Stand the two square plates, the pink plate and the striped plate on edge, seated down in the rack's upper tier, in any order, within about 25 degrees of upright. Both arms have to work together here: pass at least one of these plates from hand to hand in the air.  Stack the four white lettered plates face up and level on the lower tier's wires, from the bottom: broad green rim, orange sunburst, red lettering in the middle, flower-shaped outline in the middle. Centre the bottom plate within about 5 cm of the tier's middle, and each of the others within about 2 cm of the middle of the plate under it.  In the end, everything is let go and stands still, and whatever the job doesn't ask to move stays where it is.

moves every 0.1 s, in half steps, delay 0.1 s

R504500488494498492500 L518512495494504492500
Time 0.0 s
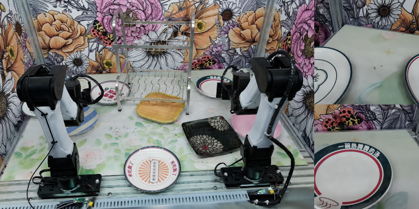C538 R576660496505528596600497495093 L405660478462524589592501539093

R509500474487496485500 L538524491489506484500
R513488459486494476500 L563528486486512476500
R521476449486494473500 L580526482487514470500
R520486452485494474500 L571522480488512472500
R520490448482494471500 L573526479484512470494
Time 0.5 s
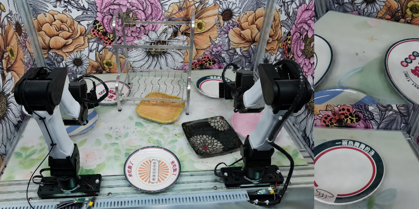C538 R578655491506530595599487497093 L415663477472533590594493532093

R519494443480492470500 L576528477483512468494
R520490440480492470500 L581524476484512470500
R523484438482494471500 L585516478486514469491
R520484438481494469500 L585512478485514467491
R520482440484492470500 L582506482487512467495
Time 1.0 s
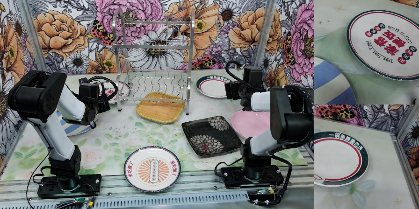C538 R582648480509533594596471501093 L431669473488546588595480524081

R517474444487492470500 L586498484487512467490
R518466449489494474500 L587492486487512467490
R515460451492494474500 L585488485487512467495
R513462455494494477500 L586486484487512467489
R510466459494494480500 L588488480486512466489
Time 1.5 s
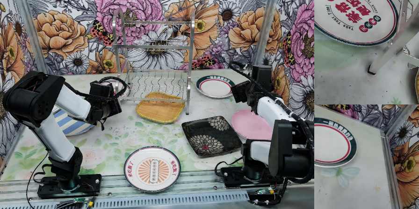C538 R586640469512534593589455505093 L450671468508556582592463516064

R509468464495496482500 L588486480485512467495
R508470473497496485500 L590482479485512467492
R506466477502498489500 L590480479485512467492
R506464481503498491500 L592480478485512467495
R504468488505498494500 L591482476483512468489
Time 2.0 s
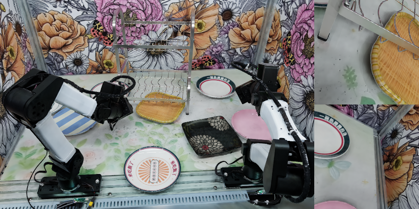C538 R587636464514535593585448507093 L466671463525561575586450512052

R503472493 L592484475481512469490
R501478497 L592486475480512470495
R501478497 L593486473480512470490
R501478497 L593486473480512470490
R502476499 L592484471480512470495
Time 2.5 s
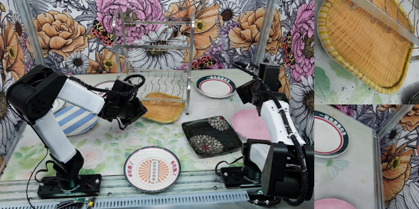C538 R588636462514535593584446508093 L483669457543563565577437510035

R500478500 L593482473480514470500
R500484500 L594480471480514470500
R500494500 L583480477484512473500
L582478478485510474500
L583478479486510473500
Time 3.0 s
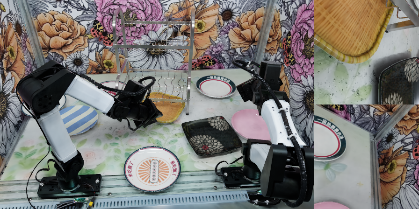C538 R588633462514532594584446507093 L499669450558563551568428513032

L582476482486510473500
L579478484489510474500
L556476493494506480500
L548478496495506482500
L547480497498506482500
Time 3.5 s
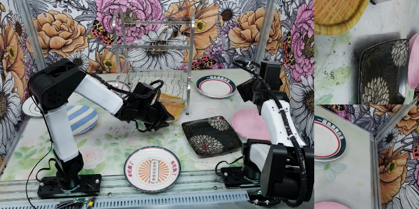C538 R588633462514532594584446507093 L511670445567562542561423517032

L540482499499504484500
L539486497498506487500
L538484498498504487500
L534484501499504488500
L533486502501504487500
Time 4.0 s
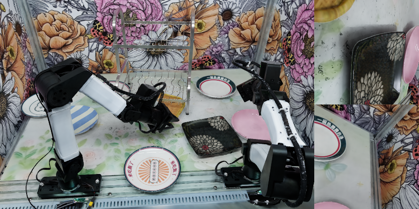C538 R588633462514532594584446507093 L515671444570560538558421518032

L531486503502504489500
L529486504502504489500
L526490502502504492500
L526492502502502492500
L522492504502502492500
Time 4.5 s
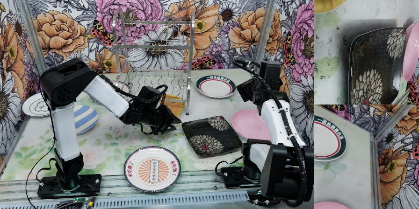C538 R588633462514532594584446507093 L517673443572559536556420519032

L521490502503502493500
L518486505503502493500
L516484506503502493500
L516484506503502493500
L516484506504502495500
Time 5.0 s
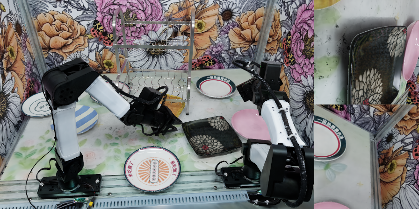C538 R588633462514532594584446507093 L518673443573558536556419519032

L513486505
L509488503
L504496502
hold
hold
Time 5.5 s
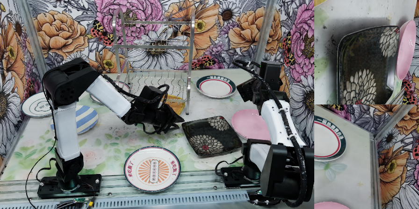C538 R588633462514532594584446507093 L520671443574556536554418518032

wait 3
L507512503502500499500
L512524506502500496500
L515544507
L516554506
L518558505501500497500
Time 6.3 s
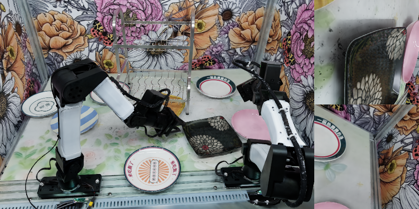C538 R588633462514532594584446506093 L522678444574557536554418518032

L519560504500500500500
L526540509
L535516512
L535508512
L530512511
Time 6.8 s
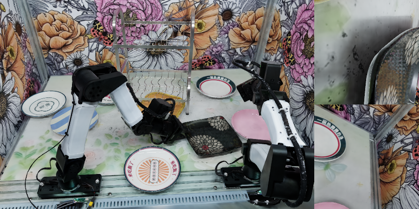C538 R588633462514532594584446506093 L527686445575556534554418516032

L525514512
L522516511
L512516506497494502468
L501514502497496502468
L497492499497496502489
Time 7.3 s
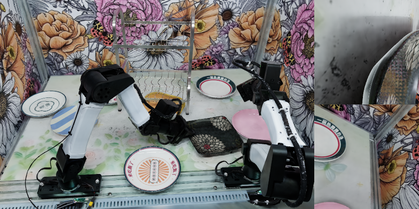C538 R588633462514532594584446506093 L533687447576555534553417515011

L491488497495496506491
L488476496493496507491
L487462495493496507491
L485446496495496506491
L485438496495496506492
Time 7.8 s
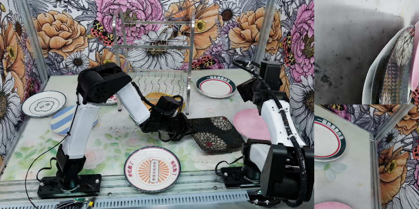C538 R588633462514532594584446506093 L533684447575557534555418516009

L494428502497496499492
L502418506503496493492
L507424510505496489492
L511428512507496485492
L515430514509498484492
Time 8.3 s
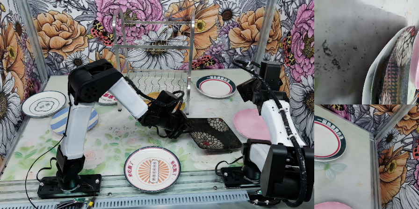C538 R588633462514532594584446506093 L531681445571563532560423520009

L517430515510498483492
L517430515509498482492
L517430515509498482492
L517432515509498482492
L520436515509498482492
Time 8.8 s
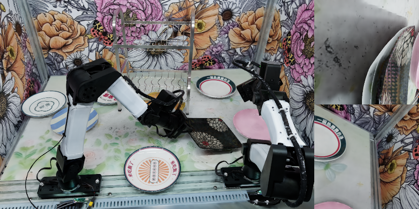C538 R588633462514532594584446506093 L530680445570564532561423520009

L522444514510498483492
L521460512507498485492
L514474510506498488492
L507484507504500492492
L505492504
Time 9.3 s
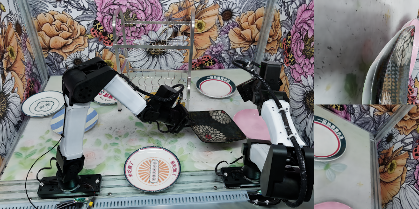C538 R588633462514532594584446506093 L532674447574558535555419518009

L503496501
hold
hold
hold
hold
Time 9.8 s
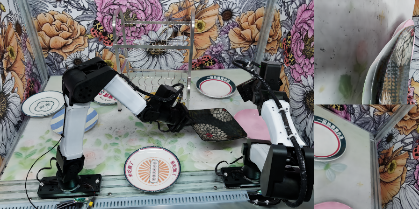C538 R588633462514532594584446506093 L533672447575556536554418517009

hold
L486490497506498508492
L471478496511496516492
L448446492523494523492
L432422486530492530492
L419408478537492536492
L408414476538490542492
L403426479538488544492
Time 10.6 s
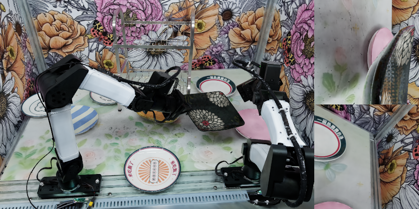C538 R588633462514532594584446506093 L525648444571550549557418501009

L402432485537484547492
L405426493537482547492
L410410496539482543492
L417390503542480537492
L424380509543478531492
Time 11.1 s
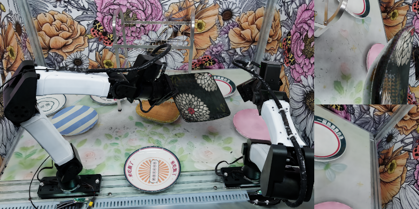C538 R588633462514532594584446506093 L512628440561547563569429486009

L429378520542474529492
L432380528542472529492
L431384540539468529492
L431386548536466528492
L431386555536462528492
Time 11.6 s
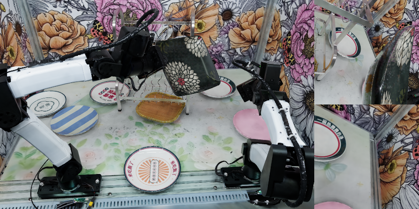C538 R588633462514532594584446506093 L503598442552531580575438475009

L433388561535460527492
L433398575533454531492
L436410583531452534492
L440432592526450541492
L444446595522450543492
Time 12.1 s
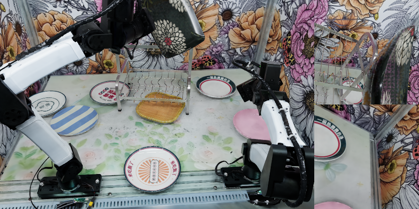C538 R588633462514532594584446506093 L491569452534511594582448477009

L449464596518450544492
L458476594517452542492
L469490575511462534492
L470496576508464533492
L468494580508462533492
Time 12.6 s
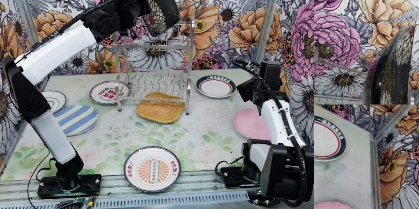C538 R588633462514532594584446506093 L481559467507502600594467494009

L474494571507468527492
L472500575506464530492
L471504581505462533492
L477508569502468528492
L476516575502466528492
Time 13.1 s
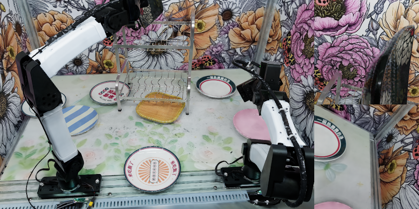C538 R588633462514532594584446506093 L475555479488494599598480510009

L472520575500466529492
L474522579500468529492
L474530576499468527492
L483538563497474524492
L491542554495480521492
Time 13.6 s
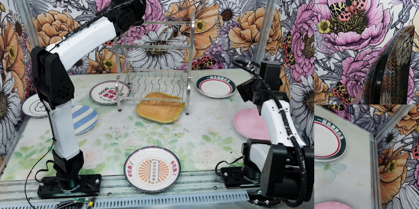C538 R588633462514532594584446506093 L468555491470487594595493530009

L498540540494486516492
L503550539491490516492
L507562539489492515492
L511570541487492516492
L514578541482494517492
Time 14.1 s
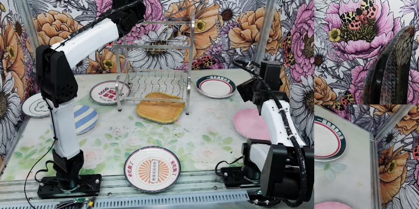C538 R588633462514532594584446506093 L465554493464482592593492535009

L517580539482496517492
L518578536481498515492
L517578535481498515492
L515576533481498515492
L514572531483498514492
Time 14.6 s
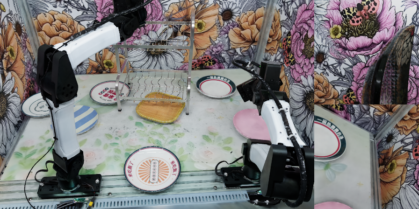C538 R588633462514532594584446506093 L465558494464483592593494536009

L513564530485498513492
L511556526485498513492
L511552526486498512492
L511554526485498513492
L511554526485498513492
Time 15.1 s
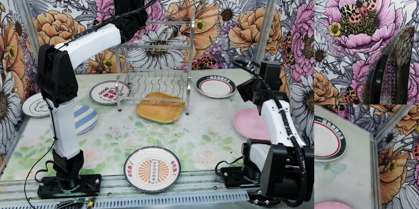C538 R588633462514532594584446506093 L466560494464483592593494536009

L511552526485498513492
L510544522486500512492
L510530515490500510492
L505514507493500505492
L502500499
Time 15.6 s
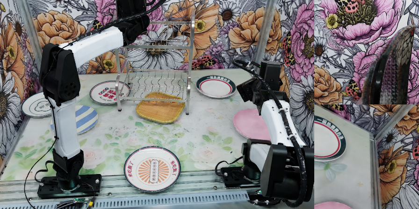C538 R588633462514532594584446506093 L467567498463488592593503537009

L499492496
L499488496
L499488496
L499488496
L498490497
L499490496
L498488497
L498490497
L498490497
L498490497
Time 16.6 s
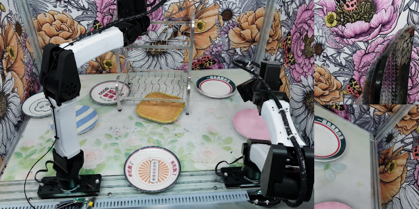C538 R588633462514532594584446506093 L467567498463488592593503537009

L498492497
L499494496
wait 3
L497504499
L497510499501500497492
L497512499
L498518501
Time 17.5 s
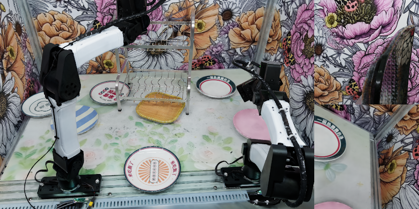C538 R588633462514532594584446506093 L467567498463488592593502537009

L498524501
L498526501
L497528499
L496524498
L495520496
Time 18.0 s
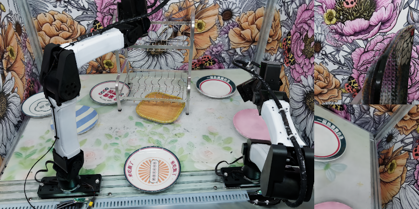C538 R588633462514532594584446506093 L467570499464489592593502537009

L494518495
L494516495
L493514493
L493512493
L492514491
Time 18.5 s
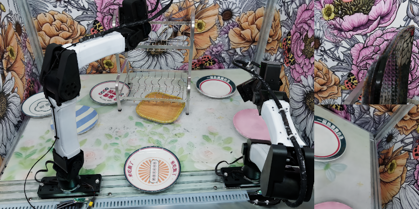C538 R588633462514532594584446506093 L468574499464489593593503537009

L493510490
L493512490
L496512491
L496512491
L496512491
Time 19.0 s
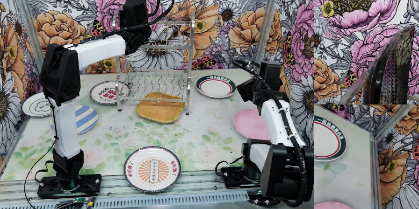C538 R588633462514532594584446506093 L468577500464489592593503537009

L496514491
L496514491
L495516489
L493518490
L493516490
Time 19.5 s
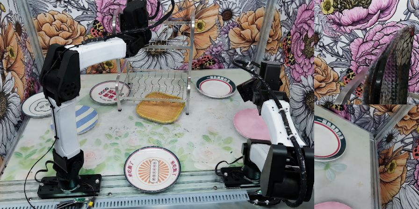C538 R588633462514532594584446506093 L468580500463489592593502537009

L493516490
L493514490
L493514490
L493516490
L493518490
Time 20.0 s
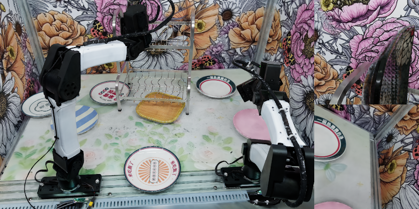C538 R588633462514532594584446506093 L468582500463489592593502537009

L493518490
L493518490
L493518490
L493516490
L493518490
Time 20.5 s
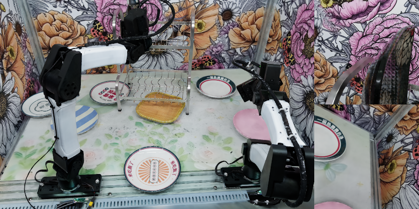C538 R588633462514532594584446506093 L468585500463489592593502537009

L493520490
L493522490
L493524490
L494524492
L494528492
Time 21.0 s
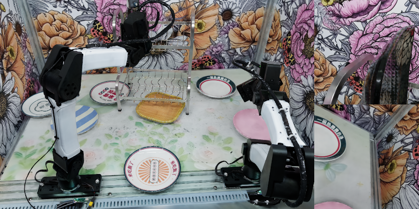C538 R588633462514532594584446506093 L468587499463487592593499537009

L495526493
L495526493495498503492
L497524495493498505492
L497524495493498505492
L497524495493498505492
L497524495493498505492
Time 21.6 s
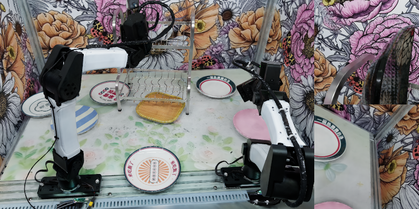C538 R588633462514532594584446506093 L468588499463487592593499537009

L497524495493498505492
L498524497492498506492
L500522500492498506492
L502522503492498506492
L502522503491498508492
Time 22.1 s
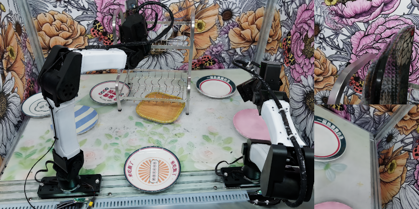C538 R588633462514532594584446506093 L467588498463486592593497537009

L502522503491498508492
L503520505492500506492
L503520505492500506492
L503520505493500507492
L503520505493500507492
L503520505493500507492
L503520505493500507492
L503518505493500507492
L503518505493500507492
L503518505493500507492
L500500500500500500492
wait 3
R497500509497496492500 L500500500500500500514
R492502520497492485500 L500500500500500500508
R486510536495486475500 L500500500500500500513
R478514549495480467500 L500482500505502494505
R474520557493476461488 L503478483510500490500
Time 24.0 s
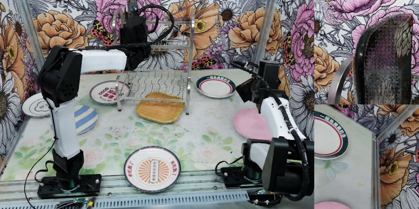C538 R587635465512535593580441512093 L467591498463489592593502538021

R471524561492474457488 L506478467510498490500
R471528564493472454482 L512480450510498490500
R469528565493472454488 L510482440509498492500
R470526566494472453479 L510484430509496492500
R469522568496470452485 L510488423505496494500
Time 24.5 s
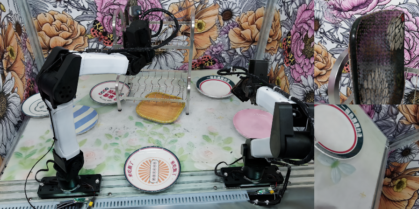C538 R580647477504546589559427535064 L471592490464489592593502537023

R471510564499472457480 L515502419500500500500
R474496561504474461487 L515514419493504505500
R476492557507478464493 L512518426491504508500
R477502555503478466486 L512524429488506511500
R476510553502480467486 L514534432484508516500
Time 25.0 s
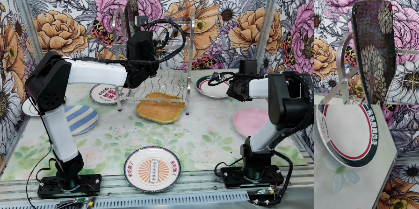C538 R575655487500551586535420548038 L477596474469492595594509532023

R477512552501480470493 L515540434482510520500
R478514549502482472500 L515546434480512524500
R478514546501482473500 L513550435480514524500
R480510541503484476500 L512546443482512520500
R480510538502486479500 L509550443483512521500
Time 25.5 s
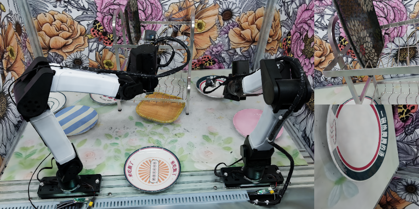C538 R573662493499555583518418554031 L482604462480500598594527520023

R483512536502486482500 L508554441484512523500
R485510532501488484500 L505552448485510520500
R485510527503490486500 L504552446486512522500
R484510526504490488500 L503552444486512522500
R484508523502492489500 L501548448488510518500
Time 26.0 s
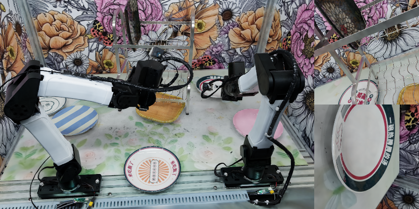C538 R571666497498557582508418556031 L486614450491508599589545505023

R489510522502494489500 L500548447488512521500
R488508521503494491500 L499554445489512522500
R489506520503494493500 L496546452491510518500
R490506517503494493500 L495550450490510521505
R490506517503494493500 L494552449491512523505
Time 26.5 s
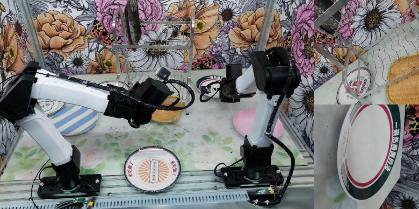C538 R570670499498557582503418557031 L489626438502517599579560488025

R490506514501496494500 L493544454494510519500
R489510512501496494500 L493550451493512522500
R489510512499496496500 L494554449491514523500
R491508511499496496500 L497548456492512520500
R492504510 L496556452490512524500
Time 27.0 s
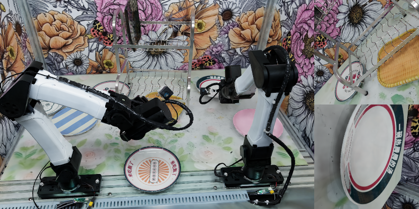C538 R569672500498557582501418558031 L490633427511522597567570476027

R492498510 L495560447489514527500
R492498510 L497552453490512524500
R492498510 L496550449489514522500
R491498508 L494552446490512524500
R493500507 L494544453490510521500
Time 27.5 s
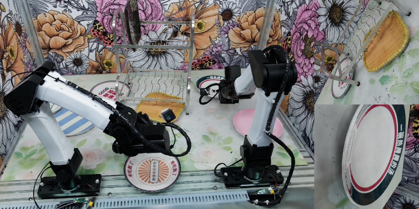C538 R569672501498558582500418558031 L490645416519532593548580463027

R495500503 L494546446490512524500
L493542444489510522500
L495538447490510521500
L495540440490510521500
L493538437490510524500
